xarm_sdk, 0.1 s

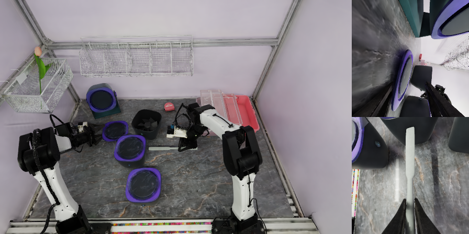R 327 -83 91, -20 53 -82, 97 -2 -24, 13. L 476 338 35, 65 -69 -32, 25 -21 95, 58. Camera -121 -59 855, 64 -1 -77, -2 -100 -1
right.set_servo_cartesian([326.6, -82.6, 90.6, -163.5, -30.9, 80.4])
right.set_gripper_position(126)
left.set_servo_cartesian([476.3, 338.3, 35.3, 108.8, 2.1, 43.8])
left.set_gripper_position(568)

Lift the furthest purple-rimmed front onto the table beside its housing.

right.set_servo_cartesian([328.0, -79.7, 102.4, -162.4, -30.6, 78.4])
right.set_gripper_position(0)
left.set_gripper_position(580)
